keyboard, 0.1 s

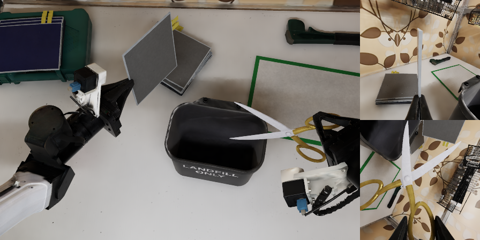R 198 591 235, -33 49 80, -39 -85 36, 35. L -130 702 372, 66 8 75, 75 -13 -65, 2. Camera 908, -4 92 39, 100 4 0

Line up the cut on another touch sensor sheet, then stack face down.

R> r2 x35 L> d3 f10 w14 k7 q2 l9 x2
